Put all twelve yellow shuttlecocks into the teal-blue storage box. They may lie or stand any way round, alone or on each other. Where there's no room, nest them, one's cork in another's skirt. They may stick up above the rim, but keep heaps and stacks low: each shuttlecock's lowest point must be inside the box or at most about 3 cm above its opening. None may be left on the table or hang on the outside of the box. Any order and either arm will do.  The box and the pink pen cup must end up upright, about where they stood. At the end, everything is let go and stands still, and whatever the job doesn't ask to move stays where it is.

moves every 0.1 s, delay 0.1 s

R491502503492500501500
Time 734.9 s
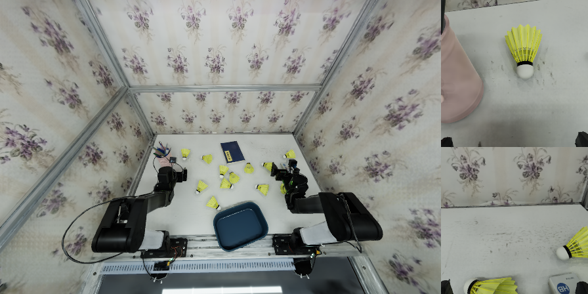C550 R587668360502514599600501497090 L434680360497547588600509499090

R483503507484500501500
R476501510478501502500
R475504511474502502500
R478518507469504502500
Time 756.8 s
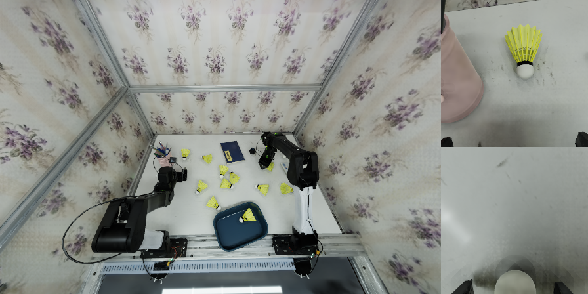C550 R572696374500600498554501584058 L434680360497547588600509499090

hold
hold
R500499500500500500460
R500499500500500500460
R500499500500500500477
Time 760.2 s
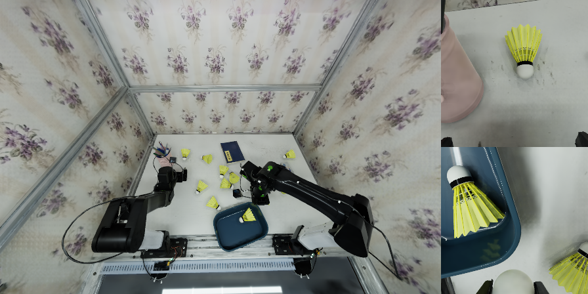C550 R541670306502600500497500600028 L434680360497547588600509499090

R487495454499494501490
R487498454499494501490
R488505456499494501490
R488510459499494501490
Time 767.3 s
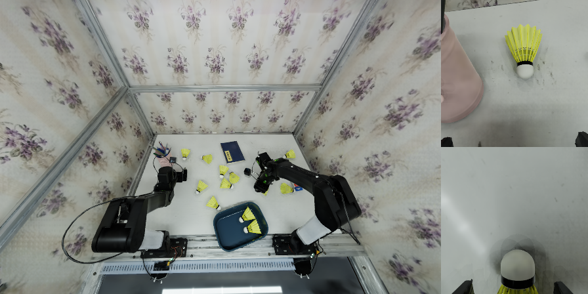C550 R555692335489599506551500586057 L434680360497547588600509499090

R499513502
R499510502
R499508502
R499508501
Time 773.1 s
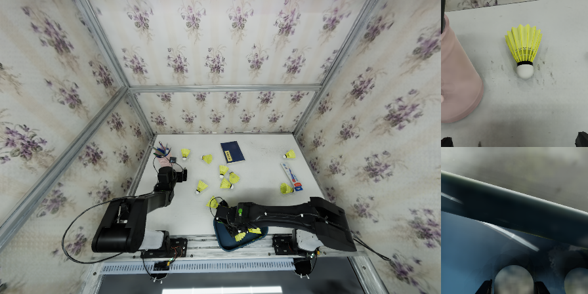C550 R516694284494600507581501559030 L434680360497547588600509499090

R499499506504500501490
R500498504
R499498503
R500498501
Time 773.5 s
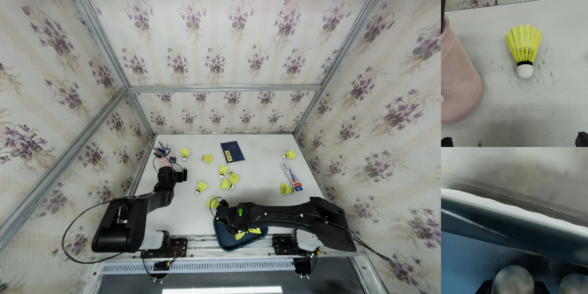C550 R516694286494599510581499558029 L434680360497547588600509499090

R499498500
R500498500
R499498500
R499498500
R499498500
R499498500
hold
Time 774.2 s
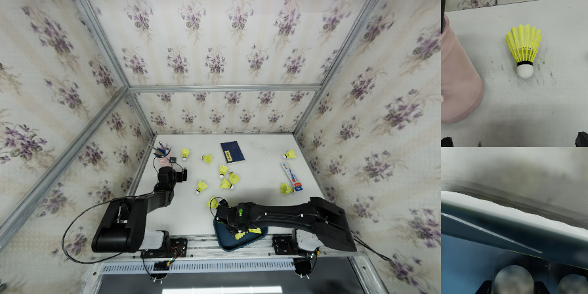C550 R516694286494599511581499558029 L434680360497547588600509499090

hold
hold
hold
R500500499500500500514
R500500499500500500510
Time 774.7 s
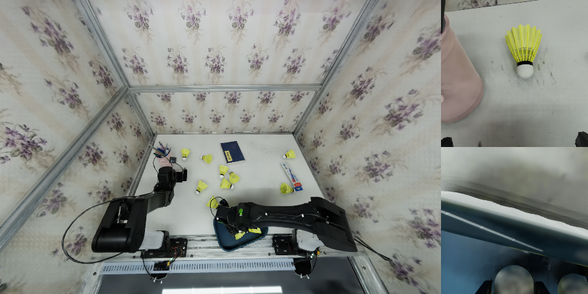C550 R516694286494599511581499558030 L434680360497547588600509499090

R500500499500500500507
hold
hold
hold
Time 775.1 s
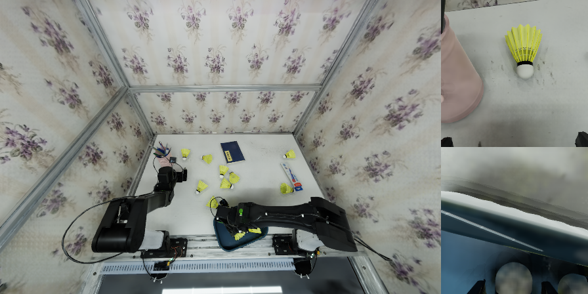C550 R516694286494599511581499558039 L434680360497547588600509499090

hold
R501483499
R502466498
R501449505499506501500
R500441512497512501500
R502454523496516500511
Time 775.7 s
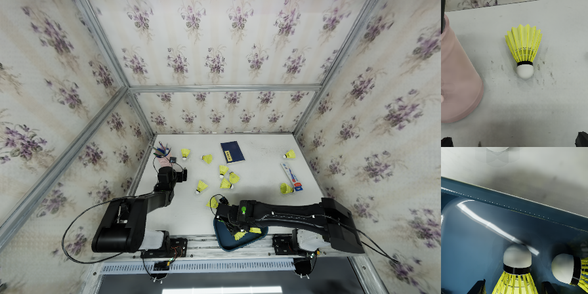C550 R514683286491599511582501557039 L434680360497547588600509499090

R505469530495517497511
R506485533494516496506
R502493534494515496500
R498501536493514497500
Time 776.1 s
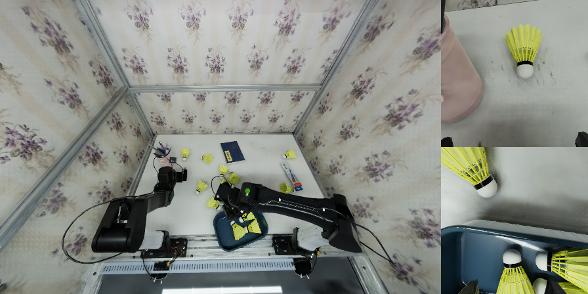C550 R514671297490599512590505543049 L434680360497547588600509499090

R496503538494514498500
R493504539494514500500
R492504539494514500500
R492505539494514500500
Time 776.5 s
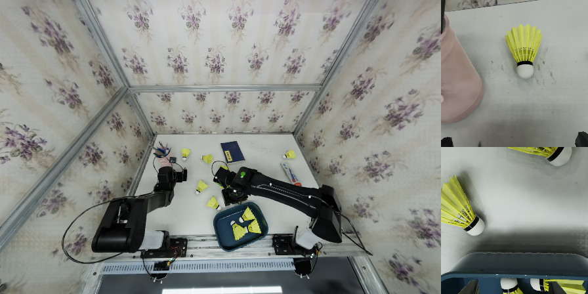C550 R512671310491599509596506528049 L434680360497547588600509499090

R492506540494514500500
R492507539494514500500
R493507539494515500500
R493507539494515500500
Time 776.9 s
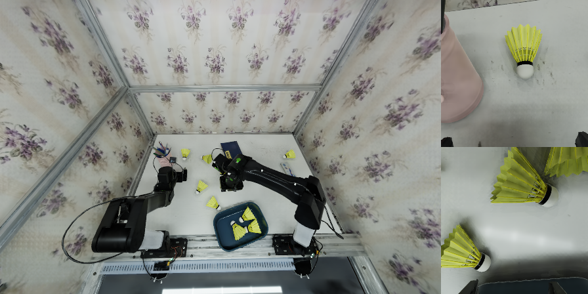C550 R509671324491599508599508514049 L434680360497547588600509499090

R494508539494515500500
R494509539493515500500
R495510539493515500500
R495512538492515500500
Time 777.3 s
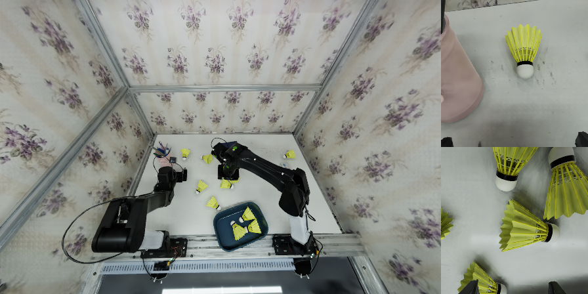C550 R506671338489599508599511499049 L434680360497547588600509499090

R496515536492515499500
R497524531492515499500
R498532526491516498500
R499541515491512498500
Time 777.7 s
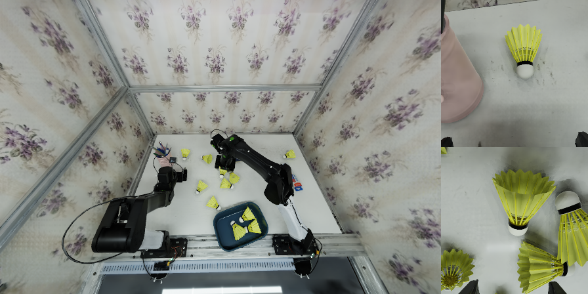C550 R503673351488599507598513484049 L434680360497547588600509499090

R499544508493509498500
R500538502495506499500
R498535502497504500500
R496530504498503501500
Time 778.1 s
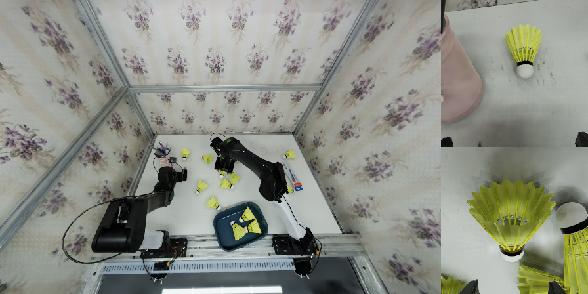C550 R503683353491600502597509476049 L434680360497547588600509499090

R496526505
R496523505
R498523504
R499523502
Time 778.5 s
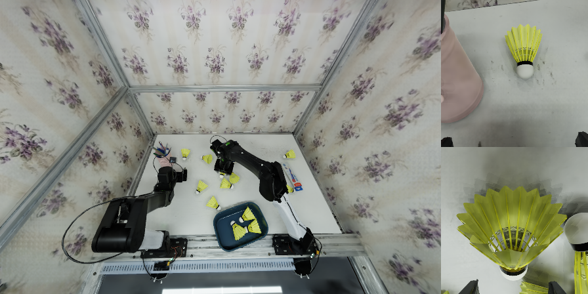C550 R502688354490599503596511475049 L434680360497547588600509499090

R500521502
R500521501497501499500
R500522501497501499500
R501524501497501499500
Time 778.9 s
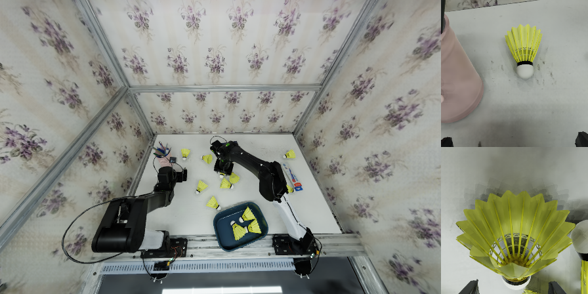C550 R502689355489599504596512475049 L434680360497547588600509499090

R501524500496501498500
R502522499496501498500
R501519500497501498500
R501516500497501499500
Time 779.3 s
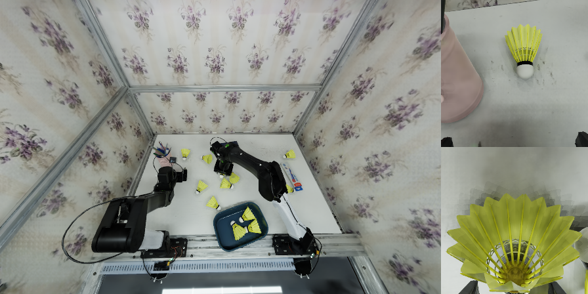C550 R502692355489599504596511475049 L434680360497547588600509499090

R501516500497501499500
R502516499497501499500
R502514499497501499500
R502510499
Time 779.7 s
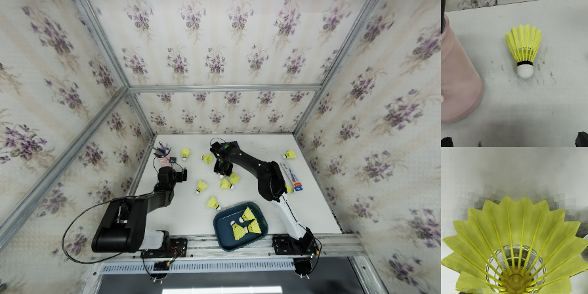C550 R502694355490599503596511474049 L434680360497547588600509499090

R501505499
hold
hold
hold
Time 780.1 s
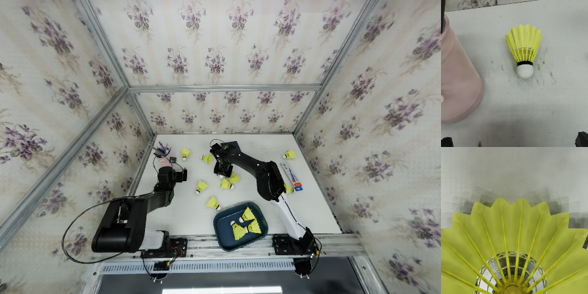C550 R502696354490600501596510474049 L434680360497547588600509499090

R500498501
R501498500
R500498501
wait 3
R500498501
R500498501
R500498501
R500498501
R500498501
R499498501
hold
R499498501500500500466
R499498501500500500466
R500499500500500500482
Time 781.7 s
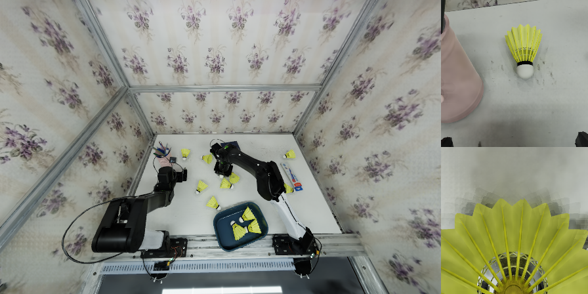C550 R501695355490599502596510474031 L434680360497547588600509499090

R501502499500500499489
R502503498499500499489
R502503498499500499489
R503486497
R503469497
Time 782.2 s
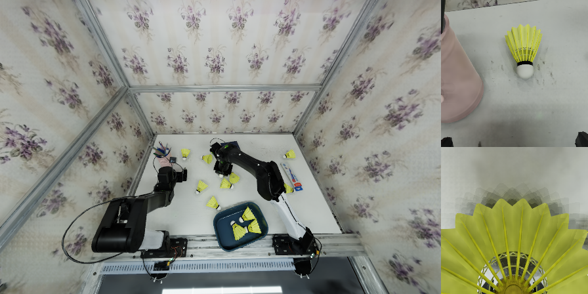C550 R501695355489599502596511474027 L434680360497547588600509499090

R503449492500497499490
R504438487501493498490
R508448473499492496490
R511457464498491495490
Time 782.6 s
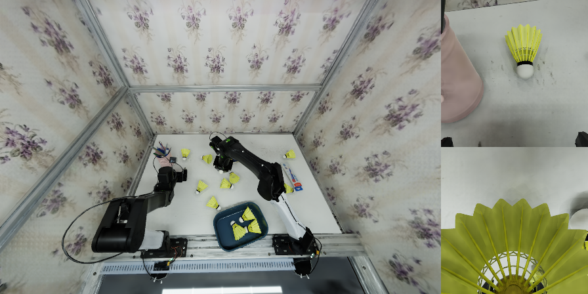C550 R501680355488599503596513475027 L434680360497547588600509499090

R510467455498490494490
R507467454500490496490
R506469455502490498490
R505473457503491499490
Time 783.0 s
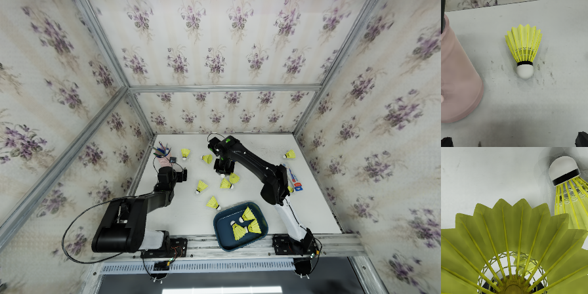C550 R503673342494600498598506482027 L434680360497547588600509499090

R504480458504492500490
R501484460505492501490
R500487461505492501490
R499488462505493502490
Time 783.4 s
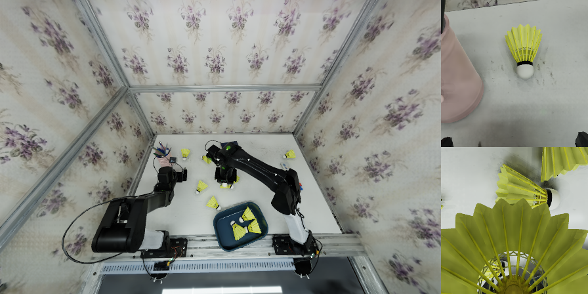C550 R505670327497600496600502492027 L434680360497547588600509499090

R499490463505494502490
R499492462504494502490
R499493462504495502490
R499494462504495502490
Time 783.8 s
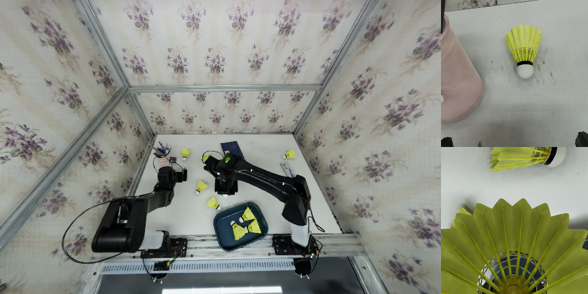C550 R505669313499600496600501500027 L434680360497547588600509499090

R500495461504495502490
R500494461504495502490
R501495461504495502490
R501495461504495502490
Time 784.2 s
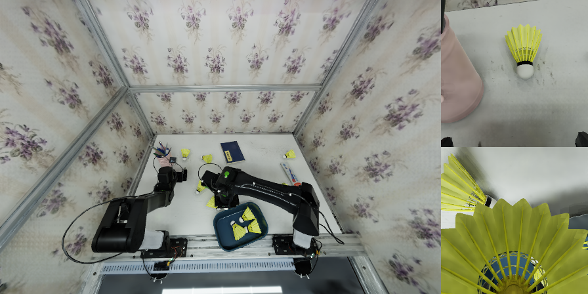C550 R506670299501600496600499507027 L434680360497547588600509499090

R501498462503495502490
R501501462503495502490
R501508465503496502490
R501512466503496502490
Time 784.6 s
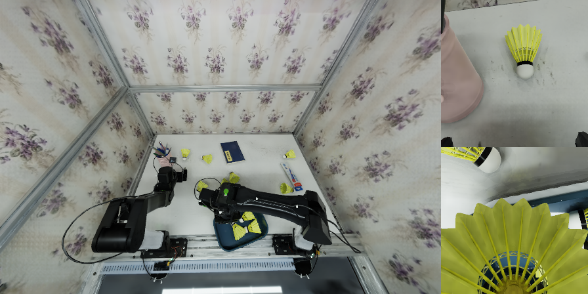C550 R506672285503600497599498515027 L434680360497547588600509499090

R500519475503496502490
R498522484503497503490
R496518493502498504490
R495515498503499505490
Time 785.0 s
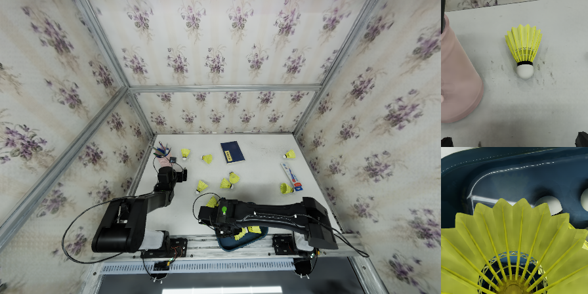C550 R508680276506600497598495520027 L434680360497547588600509499090

R494514500503499505490
R496514500502499504490
R496512501502499503490
R496510501502499503490
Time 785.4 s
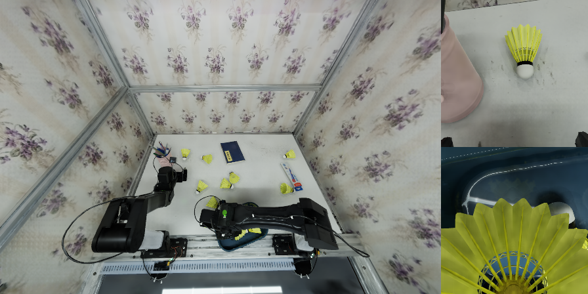C550 R508685276504600497598497520027 L434680360497547588600509499090

R497510501502499502490
R498508500
R499509500
R499510500
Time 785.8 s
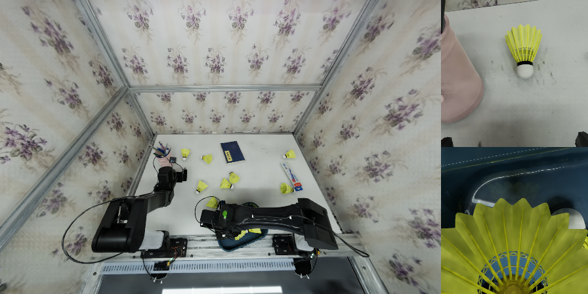C550 R507687276502600498598499520027 L434680360497547588600509499090

R501512500
R501510500
R501507500
R500504500
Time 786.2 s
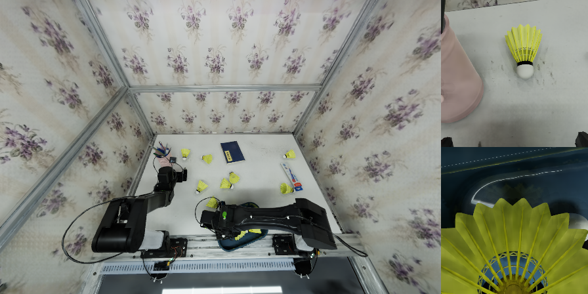C550 R507689276502600498598499520027 L434680360497547588600509499090

R500503500
R501503499
R501503499
R502503500
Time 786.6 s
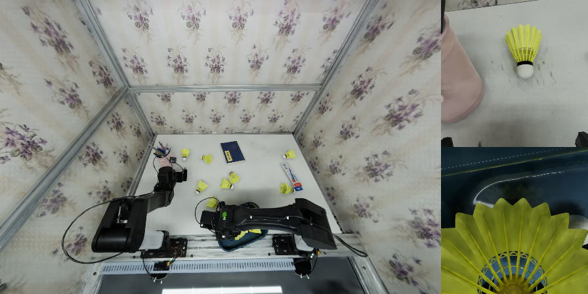C550 R507690276501600498598499521027 L434680360497547588600509499090

hold
hold
hold
hold
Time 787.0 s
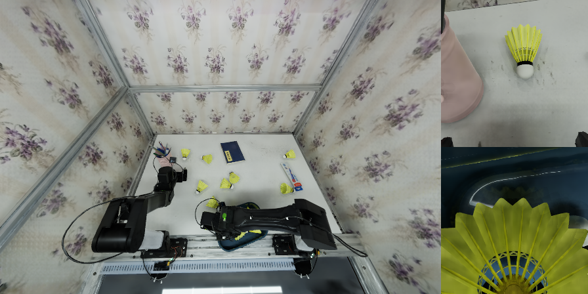C550 R507690276502600499598498521027 L434680360497547588600509499090

hold
R500499500500500500514
R500499500500500500511
R500499500500500500508
hold
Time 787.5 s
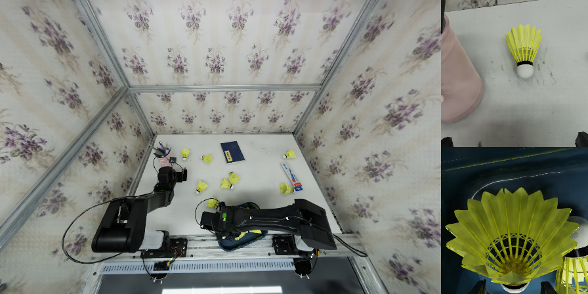C550 R507690276502600499598498521038 L434680360497547588600509499090

hold
hold
R500481500
R500463500
R500446506
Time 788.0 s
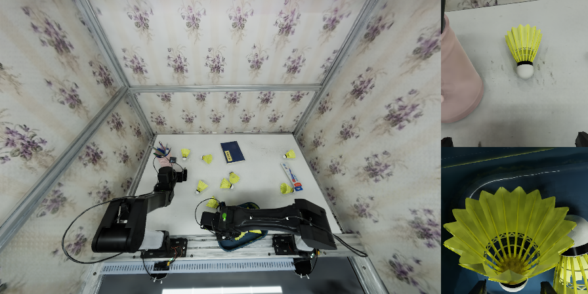C550 R507689276503600499598497521038 L434680360497547588600509499090

R501437512
R508447523502500501520
R514461534502499500520
R518477541502498499511
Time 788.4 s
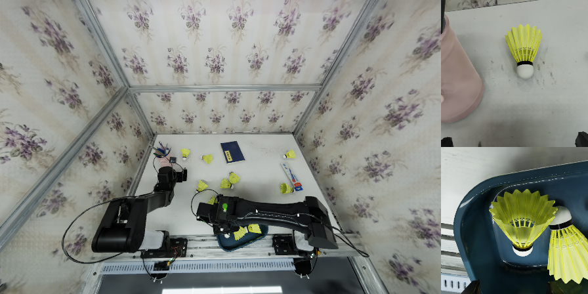C550 R505674281500600500598500519052 L434680360497547588600509499090

R515485543502496499500
R510487543503495501500
R507488543503494502500
R505491544503494502500
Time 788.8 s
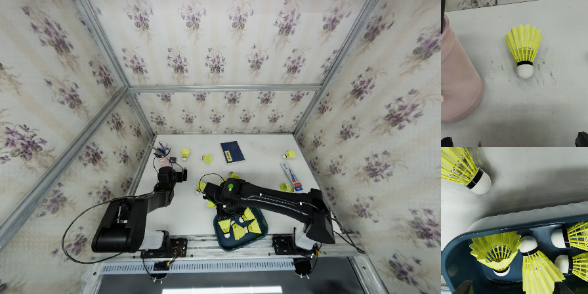C550 R510671295501600502599498517057 L434680360497547588600509499090

R505493545502494501500
R504495545502494500500
R504496544502494500500
R505495544503494501500
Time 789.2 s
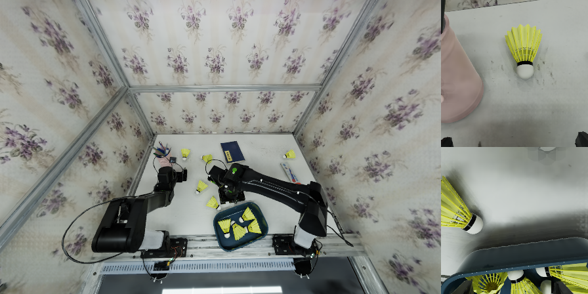C550 R512670309500600503598499518057 L434680360497547588600509499090

R505495544503494501500
R505495545503494501500
R504495546503494501500
R505497545502494501500
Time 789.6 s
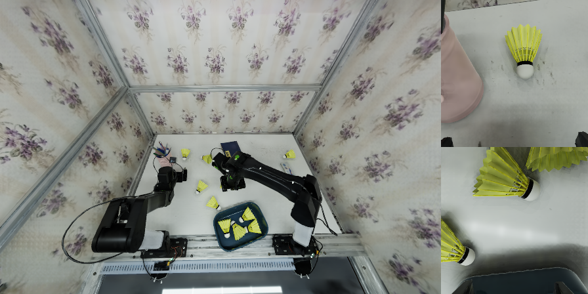C550 R514669324500600506598499519057 L434680360497547588600509499090

R505498545502494501500
R505501544502495501500
R504504543502495500500
R504509542502495500500
